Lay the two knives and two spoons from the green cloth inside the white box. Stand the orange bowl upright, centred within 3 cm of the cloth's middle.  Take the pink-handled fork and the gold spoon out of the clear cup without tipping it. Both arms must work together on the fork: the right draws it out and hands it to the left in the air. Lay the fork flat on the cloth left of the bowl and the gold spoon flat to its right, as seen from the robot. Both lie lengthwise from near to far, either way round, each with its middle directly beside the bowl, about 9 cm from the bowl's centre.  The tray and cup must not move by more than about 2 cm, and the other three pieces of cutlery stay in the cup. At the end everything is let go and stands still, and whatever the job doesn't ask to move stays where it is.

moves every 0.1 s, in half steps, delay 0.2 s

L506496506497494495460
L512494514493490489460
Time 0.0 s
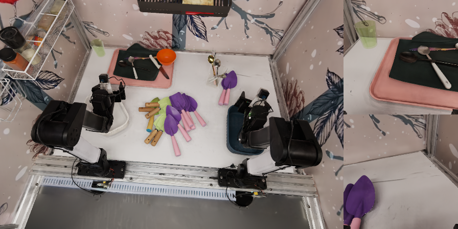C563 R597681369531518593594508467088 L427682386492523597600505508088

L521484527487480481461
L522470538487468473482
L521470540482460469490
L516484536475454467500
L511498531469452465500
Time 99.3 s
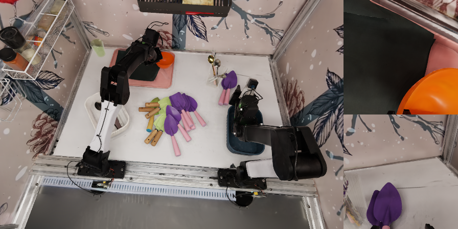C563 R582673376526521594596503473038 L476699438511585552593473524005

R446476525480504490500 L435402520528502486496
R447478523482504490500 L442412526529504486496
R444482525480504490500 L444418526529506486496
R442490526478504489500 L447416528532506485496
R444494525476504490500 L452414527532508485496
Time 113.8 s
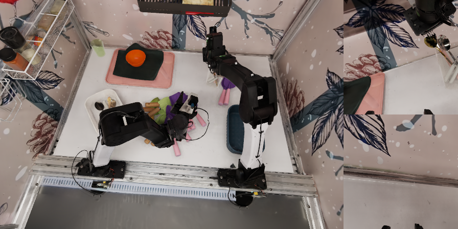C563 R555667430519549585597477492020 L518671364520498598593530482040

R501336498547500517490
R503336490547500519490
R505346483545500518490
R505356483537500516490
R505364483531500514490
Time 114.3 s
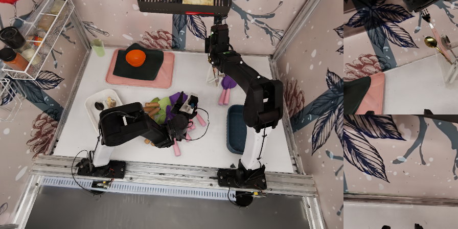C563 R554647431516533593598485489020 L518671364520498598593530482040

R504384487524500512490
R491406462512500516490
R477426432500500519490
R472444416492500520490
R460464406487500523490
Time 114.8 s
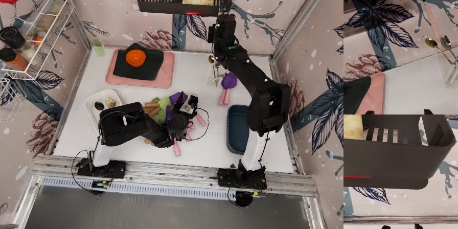C563 R555633428515527595599491487020 L518671364520498598593530482040

R459492403480502523490
R464514407474504523490
R466540414468506523490
R465556418464506527490
R475548433470506522490
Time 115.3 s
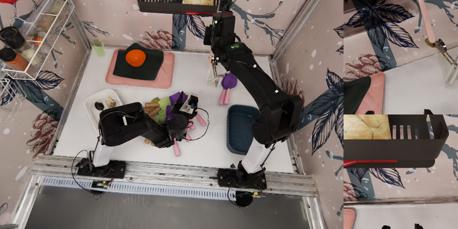C563 R545629413509539592599502490020 L518671364520498598593530482040

R472550441469506526490
R469552446468504528490
R473534458478502524490
R467536465480502525490
R465540472478502524490
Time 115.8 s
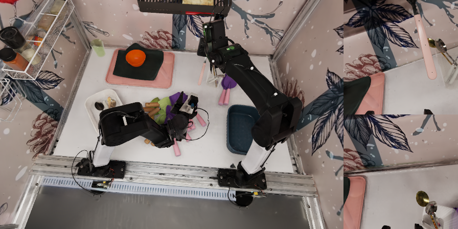C563 R540641404505558581598511486020 L518671364520498598593530482040

R469534478481502521490
R468538482481500519490
R471538480482500517490
R472536483485500516490
R477526487488500513490
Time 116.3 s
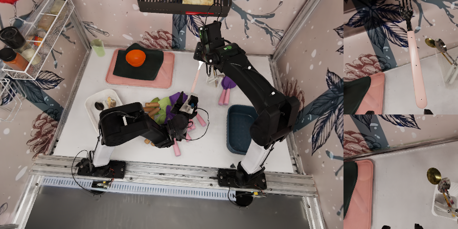C563 R536647400499567574597519484020 L518671364520498598593530482040

R478522489490500512490
R480518490490500512490
R480518490491500510490
R480518490491500510490
R480518490491500510490
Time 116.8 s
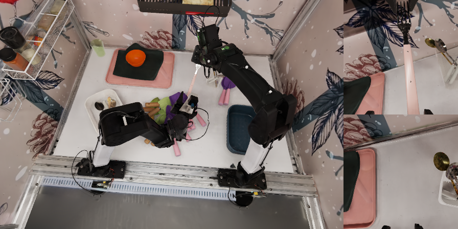C563 R533651399496572570596523482020 L518671364520498598593530482040

R478518489491500510490
R482514490493500508490
R483508493496500507490
R487506494
R489504495
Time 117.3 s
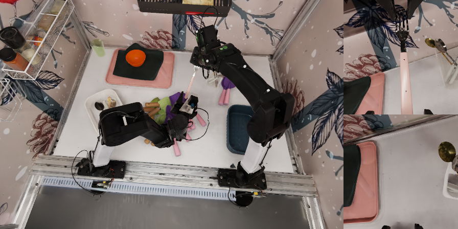C563 R532653398494574567595525481020 L518671364520498598593530482040

R489504495
R489504495
R491504495
R495504496
R499504497
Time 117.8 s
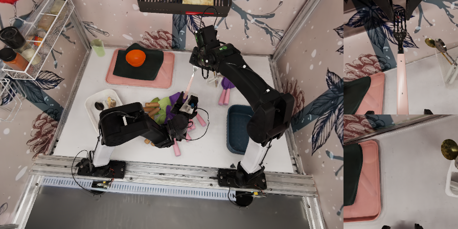C563 R531653398492574566594527481020 L518671364520498598593530482040

R503504499
hold
R503504499
R503504499
hold
R503504499
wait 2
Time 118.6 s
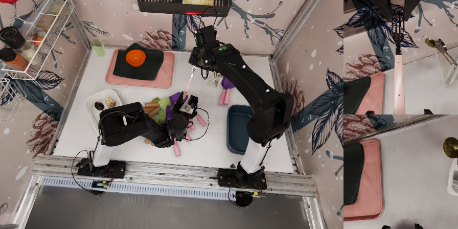C563 R530654397492575566594527481020 L518671364520498598593530482040

hold
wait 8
L506498523
L510498543501498498500
L513498559
L512506562500500500500
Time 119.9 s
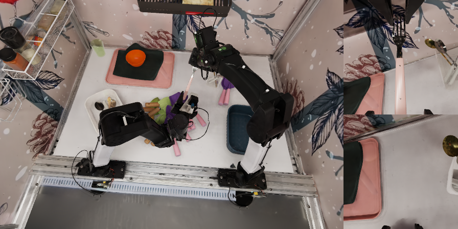C563 R530654397492575566594527481020 L519670365519497598594529482040

L511510554
L513512533
L513510527497506501500
L511510524
L510510528
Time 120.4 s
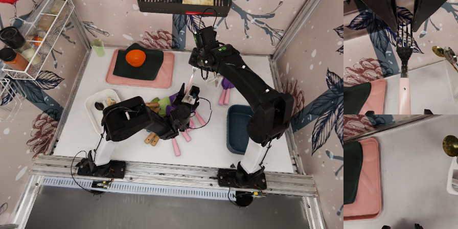C563 R530654397492575566594527481020 L520669374517496598595528485040

L508512528
L508512521
L507512519
L507510519
L507510523
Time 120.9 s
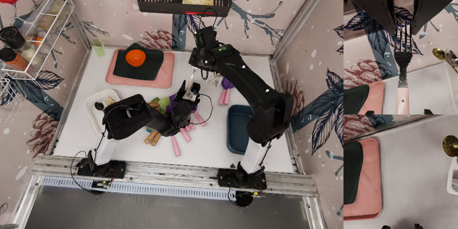C563 R530654397492575566594527481020 L521669378517496598595528484040

L507510519
L505512512
L504512508
L505512506
L503512505
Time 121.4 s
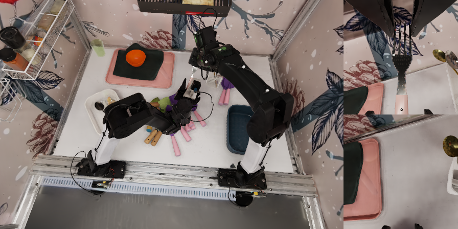C563 R530654397492575566594527481020 L522669380518496598595528484040

L502510507
L502510507
L501506504
hold
hold
hold
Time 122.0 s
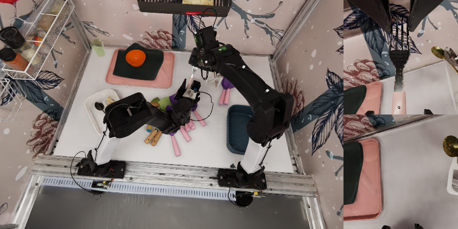C563 R530654397492575566594527481020 L522671381519497598594529483040

hold
L500498500500498500460
L500498500500498500460
L500498500500498500483
L498498499500498500490
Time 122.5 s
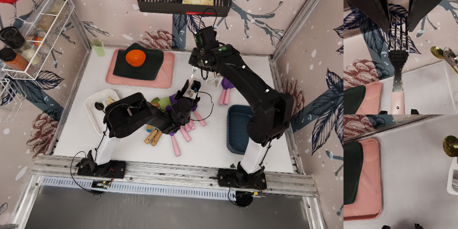C563 R530654397492575566594527481020 L522670381519497598594528482012

L498498499500498500490
L498498499500498500490
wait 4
R498498499500500500530
R500498500500500500530
R500498500500500500524
hold
hold
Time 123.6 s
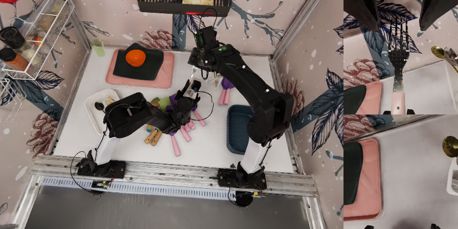C563 R531654397492575566594527481048 L522671381518498598594529483012

hold
R501494498
R503488499
R503478497
R506470495
R510462495 L478502510496500499490
R515462492499498497500 L454504521490498497490
R523472493499494496500 L428508530485498495490
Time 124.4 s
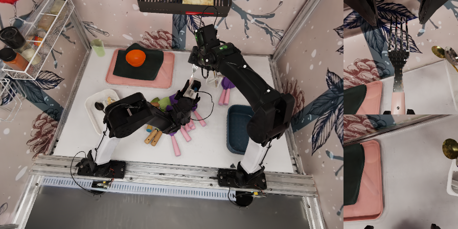C563 R531651397492574567594528481048 L522671381518498598594529483012

R526484496500492492500 L411504537481496494490
R532494499500490492500 L415498536480498492490
R529506501499488489500 L423502533480500492490
R526518504499486489500 L424512529477502493490
R523524507500484487500 L422520528476502495490
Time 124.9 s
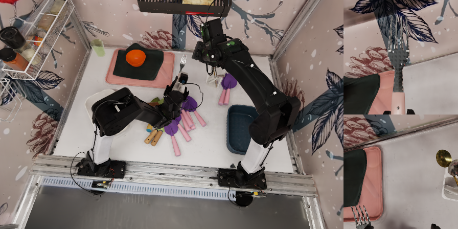C563 R535646397492573568595526484048 L506671389512507599596525487012

R515518507501488490500 L445518516481504494490
R513514510502488492500 L447516517481504494490
R513512510504486493500 L442514518479504493490
R519514512505486491500 L428514524477502493490
R516512509504488493500 L438508518483500495490
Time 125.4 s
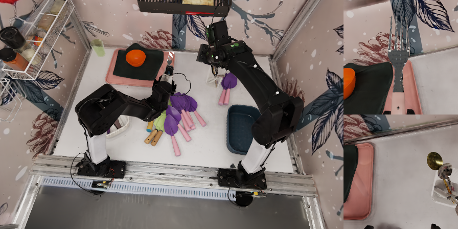C563 R539649398492573567597521489048 L493674395511519598597521485012

R513510510504488493500 L441512515483502495490
R511512512504488493500 L441520515479504493490
R515514513504488493500 L429520520477504493490
R513512510504490495500 L441512515483500495490
R513512510504488493500 L443510514483502495490
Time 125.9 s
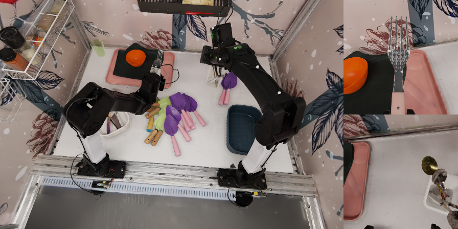C563 R543651400491573568598517494048 L478676402508529595598517487012

R512510510504488493500 L445512514481504494490
R515510511504488493500 L435508522480504492490
R512510508504490495500 L443498520486500491490
R512512508504490495500 L449490522487502490490
R510512507504488495500 L451488524487502490490
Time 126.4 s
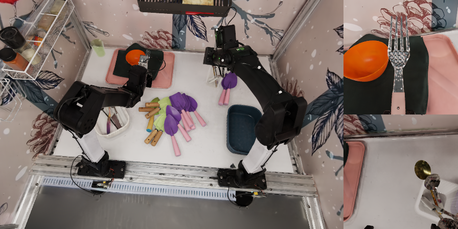C563 R546653401491572569599514498048 L463681407504541591598514489012

R512512510504488493500 L439490529485502489490
R510508509504490495500 L447488523488500490490
R510508509504490495500 L450494520486502491490
R510510509504490495500 L452500521483504493490
R512514508504490495500 L439502527482504492490
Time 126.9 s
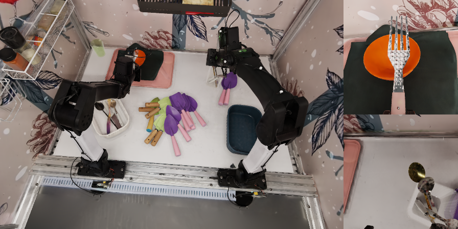C563 R549655402491571570599511502048 L450681412503548587599509491012

R508512507504490495500 L449504522485502493490
R508510507504490495500 L448520519480502496490
R508508509504490495500 L450532518476504497490
R510508507504490495500 L439532527475504494490
R508508507503492497500 L448524519480502496490
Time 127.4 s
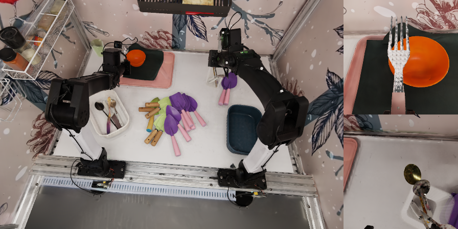C563 R551657403490570570600508506048 L439680418503555583600504493012

R508510507503492497500 L456534522482504497490
R508510507503490497500 L466548527480506496490
R508512507503490497500 L468554534483506495490
R510512507504490495500 L474568538487504496490
R510512507504490495500 L484574537490504497490
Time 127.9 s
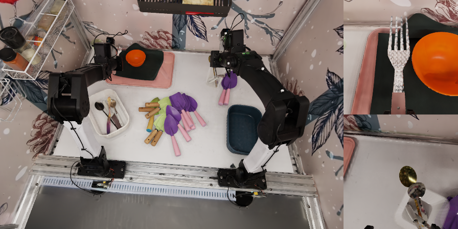C563 R554658404490570571599506509048 L428685425503563578600502495012

R506510506504490495500 L500562534494506498490
R508510507503490497500 L507558538499506497490
R506510506503490497500 L506544542503504499490
R506508506501492496500 L505532544507504498490
R505510506501492496500 L506530540507504498490
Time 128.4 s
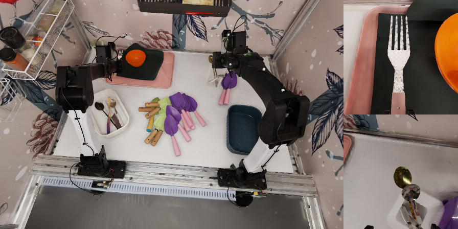C563 R556660405489569572599503512048 L425700431503569573600500495012

R503510505501492496500 L506526533507504498490
R503512505501492498500 L507520531507504498490
R503512505501494498500 L507514525504504499490
R503514505501494498500 L506510521504504499490
R503516503501494498500 L506508521
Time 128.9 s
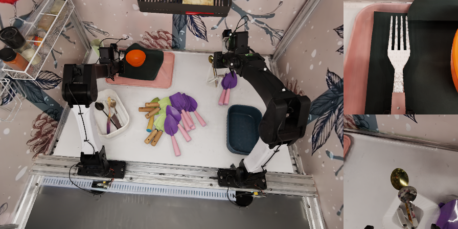C563 R557660406489568572599501514048 L426706436504568573600500495012

R503516503499494497500 L507512519
R505516504499494497500 L507516517
R505514506501494498500 L507518517
R503514505501494498500 L506514514
R501514504 L505508512
